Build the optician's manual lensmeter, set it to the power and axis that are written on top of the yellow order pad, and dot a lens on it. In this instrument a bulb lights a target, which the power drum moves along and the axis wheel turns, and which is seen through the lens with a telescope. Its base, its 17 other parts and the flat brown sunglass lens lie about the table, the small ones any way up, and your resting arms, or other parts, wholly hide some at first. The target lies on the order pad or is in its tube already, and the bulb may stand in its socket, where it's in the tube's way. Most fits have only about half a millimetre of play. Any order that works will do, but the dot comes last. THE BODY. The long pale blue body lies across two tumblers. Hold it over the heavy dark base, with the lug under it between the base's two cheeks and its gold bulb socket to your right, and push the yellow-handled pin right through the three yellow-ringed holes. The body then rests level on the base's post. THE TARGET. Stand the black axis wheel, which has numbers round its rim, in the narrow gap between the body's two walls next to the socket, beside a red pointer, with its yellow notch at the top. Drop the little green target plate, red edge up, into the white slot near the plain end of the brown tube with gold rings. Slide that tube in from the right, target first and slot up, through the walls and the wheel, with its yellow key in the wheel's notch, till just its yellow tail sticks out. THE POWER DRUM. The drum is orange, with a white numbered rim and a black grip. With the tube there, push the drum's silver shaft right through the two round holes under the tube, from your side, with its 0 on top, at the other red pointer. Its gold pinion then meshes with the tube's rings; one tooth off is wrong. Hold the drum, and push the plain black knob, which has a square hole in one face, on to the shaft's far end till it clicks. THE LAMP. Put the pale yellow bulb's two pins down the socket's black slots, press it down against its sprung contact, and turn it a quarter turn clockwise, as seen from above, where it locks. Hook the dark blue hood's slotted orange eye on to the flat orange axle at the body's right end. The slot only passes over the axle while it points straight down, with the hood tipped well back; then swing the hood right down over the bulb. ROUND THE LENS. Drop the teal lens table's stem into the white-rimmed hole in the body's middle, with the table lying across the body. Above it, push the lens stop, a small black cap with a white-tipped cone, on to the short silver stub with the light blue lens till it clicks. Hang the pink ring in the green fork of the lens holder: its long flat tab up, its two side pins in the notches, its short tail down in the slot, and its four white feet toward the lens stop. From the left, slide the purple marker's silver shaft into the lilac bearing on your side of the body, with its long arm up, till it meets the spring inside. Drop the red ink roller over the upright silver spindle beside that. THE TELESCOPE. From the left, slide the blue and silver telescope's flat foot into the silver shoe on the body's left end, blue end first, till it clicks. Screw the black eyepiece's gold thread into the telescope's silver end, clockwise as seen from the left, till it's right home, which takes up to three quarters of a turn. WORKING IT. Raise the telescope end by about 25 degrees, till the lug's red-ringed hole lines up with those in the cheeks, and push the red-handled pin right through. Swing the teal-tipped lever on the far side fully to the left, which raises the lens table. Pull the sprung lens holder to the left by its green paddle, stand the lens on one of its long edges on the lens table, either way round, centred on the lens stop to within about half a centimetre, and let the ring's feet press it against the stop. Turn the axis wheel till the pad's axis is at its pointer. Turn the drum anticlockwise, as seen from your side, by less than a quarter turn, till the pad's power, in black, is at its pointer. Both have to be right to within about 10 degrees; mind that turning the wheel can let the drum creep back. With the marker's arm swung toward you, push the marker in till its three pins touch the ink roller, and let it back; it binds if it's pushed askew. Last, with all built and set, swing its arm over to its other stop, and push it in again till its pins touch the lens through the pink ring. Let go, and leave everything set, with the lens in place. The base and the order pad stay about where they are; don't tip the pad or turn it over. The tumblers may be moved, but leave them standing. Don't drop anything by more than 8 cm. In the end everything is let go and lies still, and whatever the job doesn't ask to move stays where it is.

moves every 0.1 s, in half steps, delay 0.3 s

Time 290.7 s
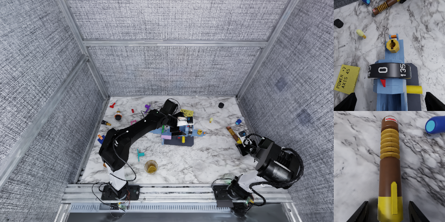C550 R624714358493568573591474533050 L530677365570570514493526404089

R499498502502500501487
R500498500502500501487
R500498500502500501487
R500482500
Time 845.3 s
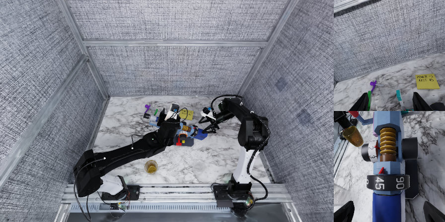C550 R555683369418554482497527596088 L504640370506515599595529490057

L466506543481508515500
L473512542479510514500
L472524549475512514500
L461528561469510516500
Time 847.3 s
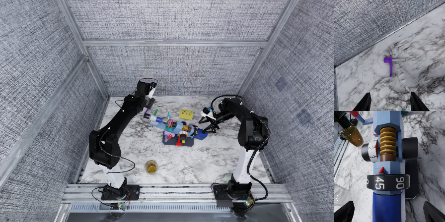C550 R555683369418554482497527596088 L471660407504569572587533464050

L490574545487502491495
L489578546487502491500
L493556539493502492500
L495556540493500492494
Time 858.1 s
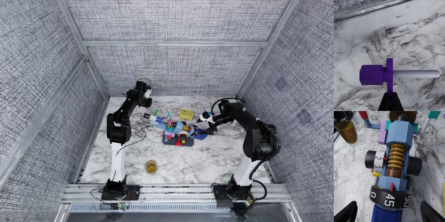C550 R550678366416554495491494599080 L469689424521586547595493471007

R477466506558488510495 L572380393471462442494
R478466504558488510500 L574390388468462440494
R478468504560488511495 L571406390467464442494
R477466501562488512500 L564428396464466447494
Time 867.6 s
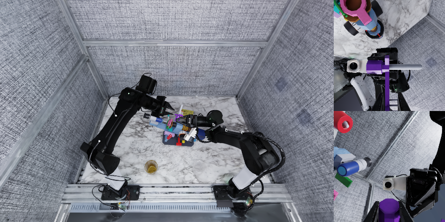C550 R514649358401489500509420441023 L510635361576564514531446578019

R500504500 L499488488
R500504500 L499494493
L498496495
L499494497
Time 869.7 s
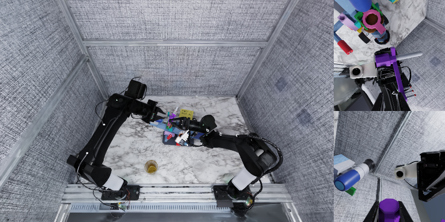C550 R503650358403484518506411454023 L496636355571566523537437568019

R468436513461572545490 L366560527553508566500
R454426497457578552490 L363560525547510570500
R441442487453584556490 L362560523541512573500
R447474493447590558490 L361558520535512575500
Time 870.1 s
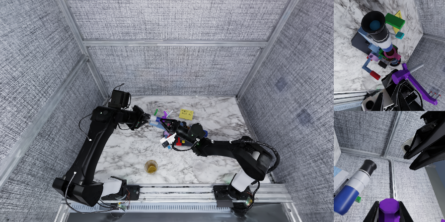C550 R492650358414482548505404473023 L476642355555572542552430549019

R474536529451588551490 L362560518529514578500
R495580554456580545490 L360558517524516580500
R511602569467568541490 L358556516516516583500
R515596571475558543490 L355556514510516584500
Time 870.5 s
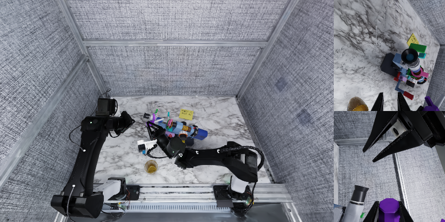C550 R475646349438481576518402490024 L455650355534576555574442535019

R514562555488544545490 L354554512502518582500
R517536545494536546490 L352552511498518582500
R529502531498524542490 L396536513497514562500
R536482521501516537490 L438526515497512541500
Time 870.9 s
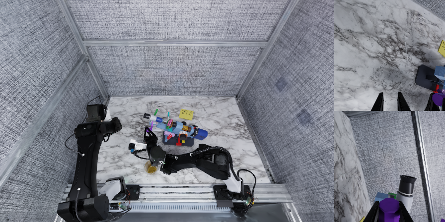C550 R472670356468493595521402500023 L435657354509580559591470527019

R530466516503508533490 L469516516499508524500
R521466511504504527490 L476516515499502515500
R513464509504502522490 L480518512497498510500
R509464509505500521490 L483520511496498507500
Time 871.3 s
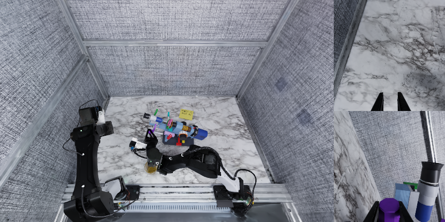C550 R474678360481494598529404500023 L421661354492580559598494521019

R509464509505500521490 L486518509497498505500
R507466508505500521490 L492510507
R507470508504500518490 L495502504
R504476505502500513490
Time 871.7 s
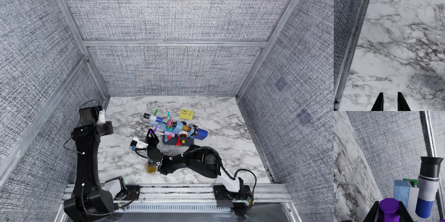C550 R476678360482493598532405499024 L420662355490580558598498519019

R502480501501498507490
R498484499
R498486499
R498488499
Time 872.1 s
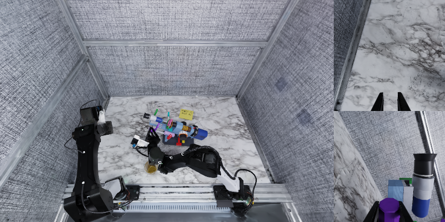C550 R477676361484491598538408498024 L419663356488580559598500520019

R498492499
hold
R497502501
R497506501
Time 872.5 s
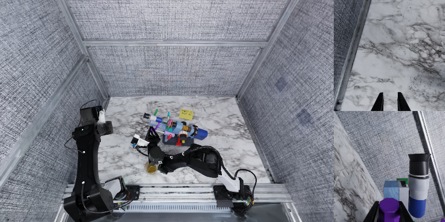C550 R477674361484490598541409497024 L419663356488580559598500520019

R497506501
R498506499
R498504499
hold
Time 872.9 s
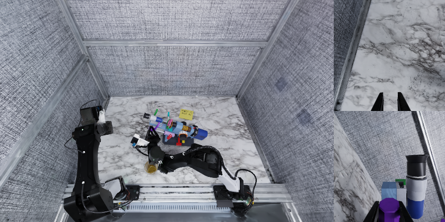C550 R477673361484490598541409497024 L419663356488580559598500520019

hold
hold
hold
R501502498
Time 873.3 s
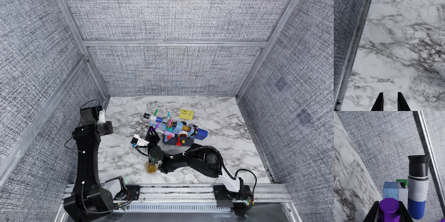C550 R477674361483490598539408498024 L419663356488580559598500520019

R503502499
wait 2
R503498499
R504498500
R504498500
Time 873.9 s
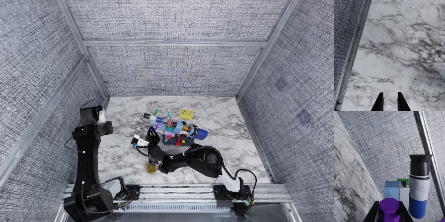C550 R477674361483491598539408498024 L419663356488580559598500520019

R504496500
R506494501
R506494501
R508494502
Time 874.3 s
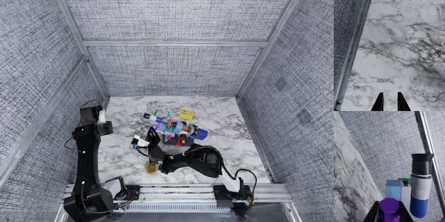C550 R477675361483491598538408498024 L419663356488580559598500520019

R508496502
R510496503
R511496501502504505490
R512496502502504505490
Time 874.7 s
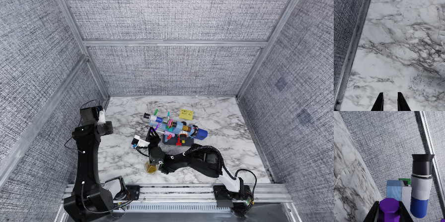C550 R477675361482491598538407499024 L419663356488580558598500520019

R512496502502506505490
R512498504501506503490
R512498504
R512498504
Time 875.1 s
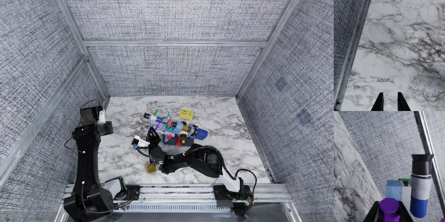C550 R477675361481491598538408499024 L419663356488580558598500520019

R510498503
R510500503
R508500502
R507502504
R505504503
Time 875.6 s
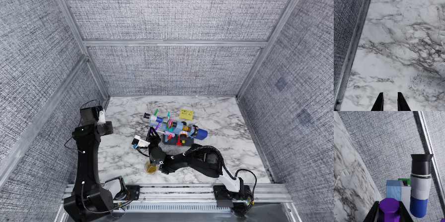C550 R478674361482490598539408498024 L419663356488580558598500520019

R504504502
R504504502
R504504502
R504504502
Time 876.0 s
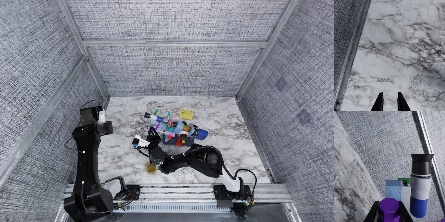C550 R478674361483490598540408498024 L419663356488580558598500520019

R504504502
R504504502
R504504502
R502504501
R504504502
R502502501
R502500501
R500500500499500502490
R501498498
R499496497
R499494497
R499494497500500504490
R497492496
R497492496
R497492496
R497492496
R497492496
R497492496
R497492496
R497492496
R497492496
R498492499
R496494498
R496494498
R496494498
R496496498
R494498499
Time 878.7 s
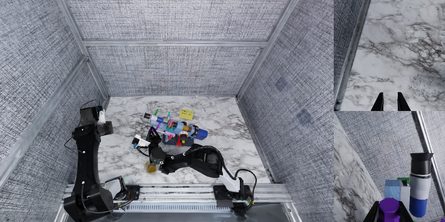C550 R478673361484490598541409497024 L419663356488580558598500520019

R488498496501492498490
R488498498501492498490
R490498497501494498490
R492498498501494498490
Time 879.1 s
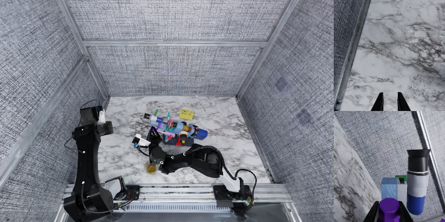C550 R479673361486490599542409497024 L419663356488580558598500520019

R496500498
hold
R503502499
R504506500
R507510499
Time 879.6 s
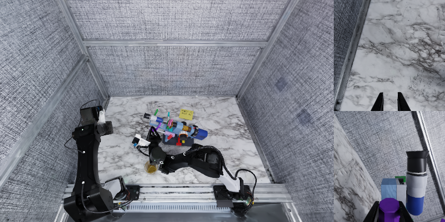C550 R479673361485490598542409497024 L419663356488580558598500520019

R509512500
R511512501502500496490
R515512501
R515512501
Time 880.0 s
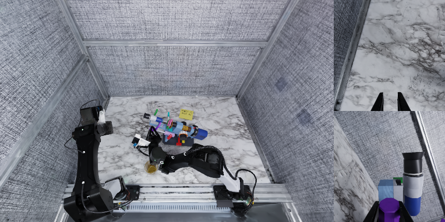C550 R479672361483489598542409497024 L419663356488580558598500520019

R517512502
R515510501
R517510502
R517508502
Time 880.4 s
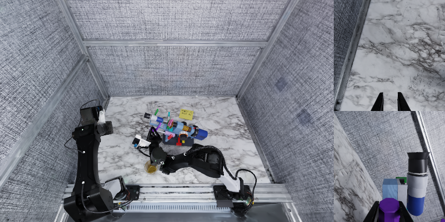C550 R479673360483490598541409498024 L419663356488580558598500520019

R517508502
R517508502
R515506501
R513504500
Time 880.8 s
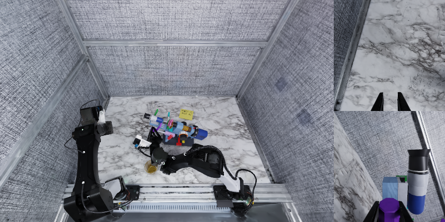C550 R480674360483489598541409497024 L419663356488580558598500520019

R512502502
R511502501
R511502501
R511502501
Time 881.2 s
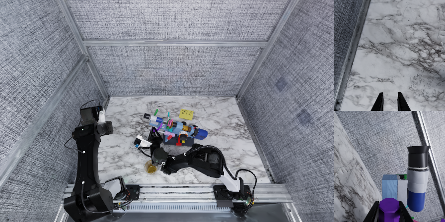C550 R481674360483490598541409497024 L419663356488580558598500520019

R508502502
R506502501
hold
hold
hold
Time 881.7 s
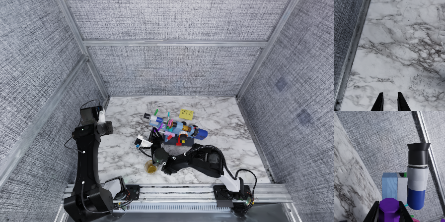C550 R482674360483489598541409497024 L419663356488580558598500520019

hold
hold
R504504500
R509506500498502499490
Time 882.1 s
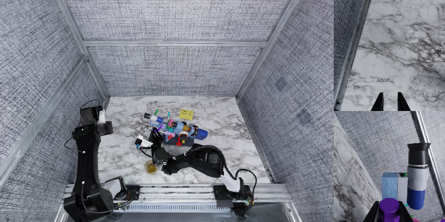C550 R482674360483489598541409496024 L419663356488580558598500520019

R512508499
R513506500
R514502498
R514502498
R510498498
R504498500
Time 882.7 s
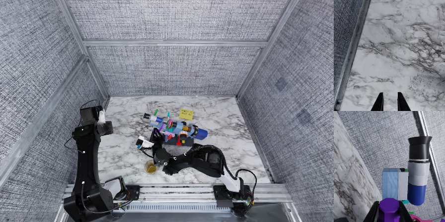C550 R483676360483490598539408497024 L419663356488580558598500520019

hold
hold
R502502501498500504516
R502502501499500502516
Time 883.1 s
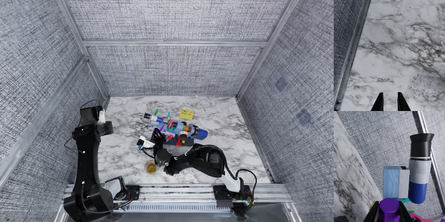C550 R485676360483489598540408497024 L419663356488580558598500520019

R502502501497500501512
hold
hold
R500506500
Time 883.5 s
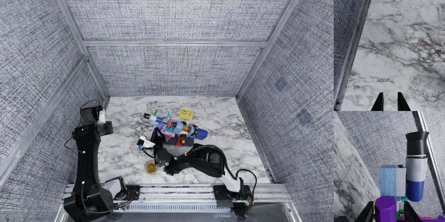C550 R485676360484489598540409497038 L419663356488580558598500520019

R500508500
R500506500
R500504500
hold
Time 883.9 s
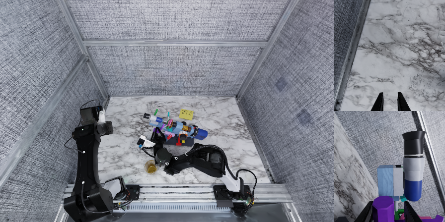C550 R485675360484490598542409497038 L419663356488580558598500520019

hold
hold
hold
R498502483 L526500502496510500500
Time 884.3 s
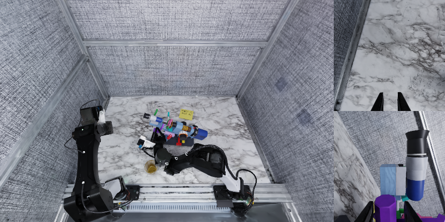C550 R485676360483490598540408498038 L419663356488580558598500520019

R496504464 L552500504493520501500
R500500444 L591500507487538500496
R501492428 L616504506482548500500
R525452439500498504500 L628506506479554501494
R551416459498502508500 L631510503477556501500
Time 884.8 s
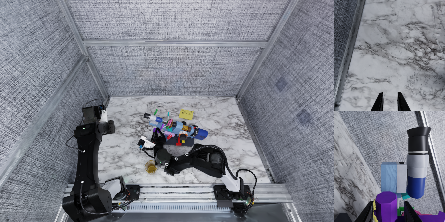C550 R486677359484491598539408498038 L424662357493581558599500513018

R574386484495504509500 L629510500476556503500
R580380501491506509500 L629508500477558506500
R577400508488506501500 L619508497479554505500
R575424512484506492500 L607508493479550505500
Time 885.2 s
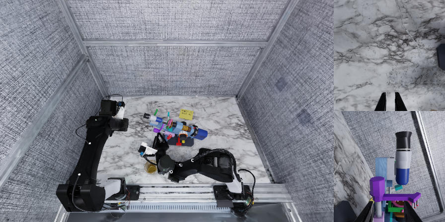C550 R490669349483492598540408499038 L445662360509585551599499483012

R579450509481504485500 L591510491481544506495
R588466510476504485500 L582510491482540504495
R600488512472504488500 L571510490484536505500
R607508511469504491500 L565510489484534505500
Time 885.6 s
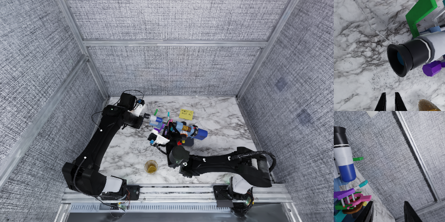C550 R505645350488493599550413500038 L466661363520589540590499456011

R609540512463506494500 L560508489486532506500
R610564510459506497500 L558510488486532506500
R608584509452508502500 L553510485486530506500
R609594507448510509500 L550510486486528506500
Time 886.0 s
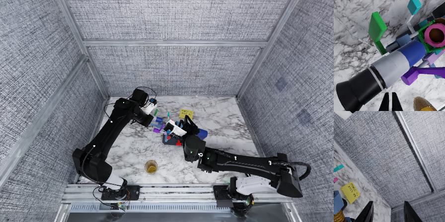C550 R525635352493502600553415506038 L478661364525592531581498441005

R610598505443514518500 L542510484487526504500
R609596503442516524500 L538510484487524504500
R608590500439520534500 L535518485487522504495
R606582499439522543500 L539522486487522507495
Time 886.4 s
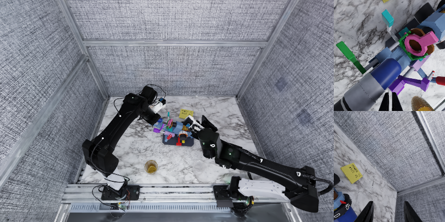C550 R546641354501521598560422516038 L487661365527593524572497430005

R602574499441526553500 L530530486488518505500
R595564500445528562500 L521534486489512503500
R584558499450528569500 L509534487492508503500
R576554501453528573500 L508536489492506503500
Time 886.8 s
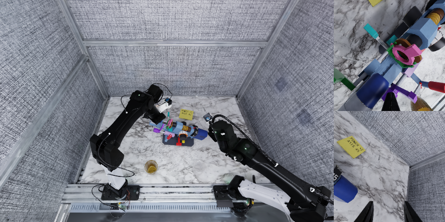C550 R570652356512546588576439522038 L494662366528594519565496424000

R565552505458530575500 L506534488492506503500
R560548511465530576500 L506526489495504502500
R521534511477514558500 L505522491495504502500
R490518511487500538500 L504522488494504503500
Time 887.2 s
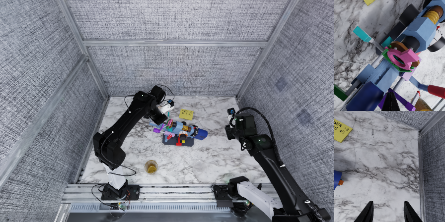C550 R592660356516568571595470508038 L496665366528594517563495422000

R466500509496488521500 L502520488494504503500
R472490510501488512500 L502520488494504503500
R480488512501490507500 L500518491495504502500
R485488512502492505500 L501512494
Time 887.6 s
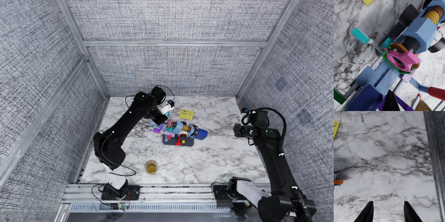C550 R601667356508580559600495494038 L496665366528594517562495422000

R489492512500494504500 L501506498
R492502507
R495506504
hold
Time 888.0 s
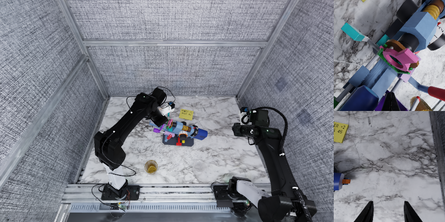C550 R599665356503580561600499497038 L496667364528595515561494421000

hold
hold
hold
L499498484
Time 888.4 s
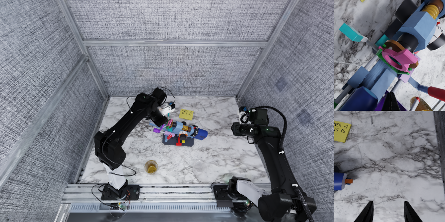C550 R598665357501580560600500498038 L496668364528595514561494421000

L499496468
L496496455
L495482454
L493470465506496497500
L493474474506494497500
L493484478505494498500
